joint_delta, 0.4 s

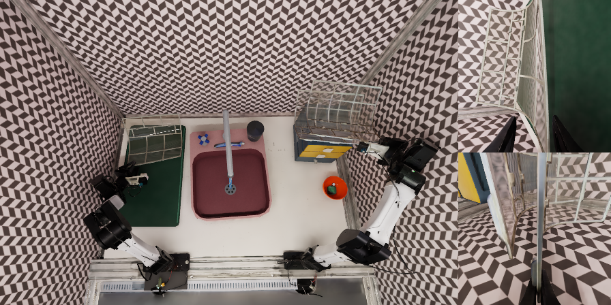R joints -37 102 110 -48 -21 -107, 427 -550 324, 78 -15 -61, 60 -10 79, 1. L joints 38 119 55 27 54 106, 431 481 53, 87 -33 -37, -43 -13 -90, 37. Camera 89 27 1150, 35 0 -94, -1 -100 0

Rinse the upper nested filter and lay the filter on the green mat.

R490449489494481507499 L512476489482526512501
